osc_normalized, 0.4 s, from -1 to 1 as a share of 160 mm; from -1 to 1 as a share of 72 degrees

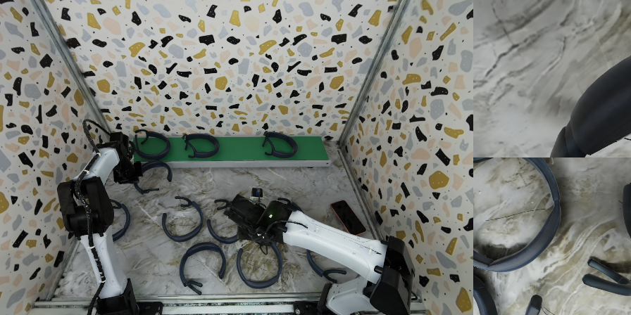R 202 -74 165, 43 9 -90, -3 -99 -11, 54. L 456 390 84, 23 4 -97, 28 -96 3, 12. Camera -144 -25 876, 68 0 -74, -1 -100 0

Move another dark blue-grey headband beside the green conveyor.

[0.093, -0.384, -0.062, 0.102, 0.094, -0.518, -0.15, -0.014, 0.011, -0.130, -0.003, 0.001, 0.007, 1.00]
